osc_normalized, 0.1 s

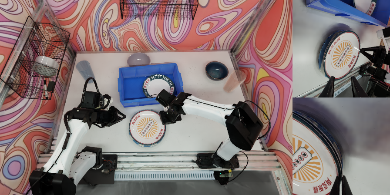R 193 -52 54, -1 18 -98, 20 -96 -18, 3. L 186 173 139, 22 -65 -73, 17 -71 68, 27. Camera -113 47 896, 48 1 -88, -1 -100 -1

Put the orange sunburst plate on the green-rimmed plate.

[-0.003, 0.003, -0.005, 0.000, 0.000, 0.000, 0.95, -0.030, 0.012, -0.028, 0.004, -0.001, -0.011, 0.37]
